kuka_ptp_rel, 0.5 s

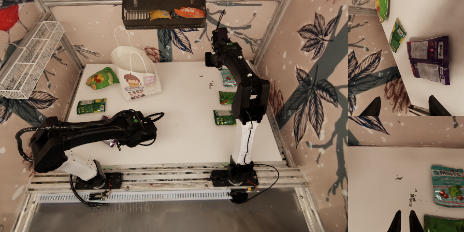R joints 8 119 113 -45 3 4, 547 -244 193, 62 3 -78, 4 -100 0, 13. L joints -61 83 54 -84 -52 -31, 197 225 154, 57 60 -55, -36 -42 -83, 60. Camera -182 -43 855, 52 0 -85, -2 -100 -2

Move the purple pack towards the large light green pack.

R: GRIP(53.1)
L: PTP_REL {A1 -0.04, A2 -0.09, A3 -0.01, A4 -0.07, A5 0.02, A6 0.07}
L: GRIP(60.2)
